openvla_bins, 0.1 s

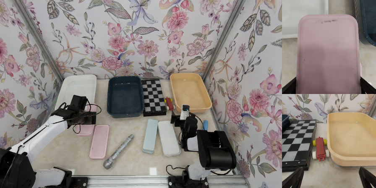R 246 117 934, 0 -56 83, 100 -1 0, 94. L -310 142 861, -3 19 98, 100 -3 4, 88. Camera 888, 1 -64 -77

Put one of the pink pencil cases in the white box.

128 128 128 128 128 128 255 122 119 132 129 128 128 128
